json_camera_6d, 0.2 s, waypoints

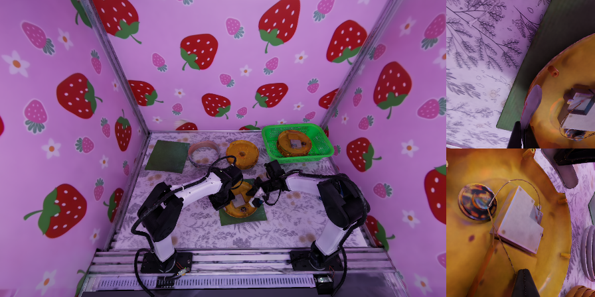R 126 225 898, -74 42 52, -57 -80 -16, 0. L -4 263 840, 2 64 77, 87 -39 30, 2. Camera 874, 0 -64 -77
{"right": {"position": [0.126, 0.225, 0.898], "rotation": [-0.349, 0.419, -0.838, -0.573, -0.803, -0.163], "gripper": 0.000}, "left": {"position": [-0.004, 0.263, 0.840], "rotation": [-0.496, -0.663, 0.560, 0.868, -0.393, 0.304], "gripper": 0.002}}

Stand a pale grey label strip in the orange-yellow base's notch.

{"right": {"position": [0.127, 0.228, 0.898], "rotation": [-0.346, 0.417, -0.840, -0.572, -0.804, -0.163], "gripper": 0.000}, "left": {"position": [-0.001, 0.273, 0.855], "rotation": [-0.510, -0.642, 0.572, 0.860, -0.393, 0.325], "gripper": 0.000}}
